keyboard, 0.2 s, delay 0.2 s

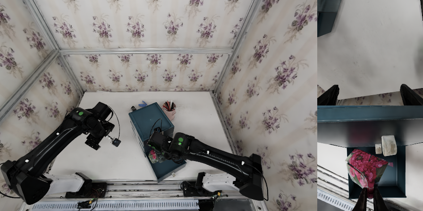R 24 689 277, -17 93 33, 90 1 44, 8. L -280 672 346, -2 99 16, -46 14 -88, 88. Camera 866, 0 76 65, 100 0 0

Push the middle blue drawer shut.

R> d13 f10 s1 k1 x8 L> a4 r1 w4 k1 q1
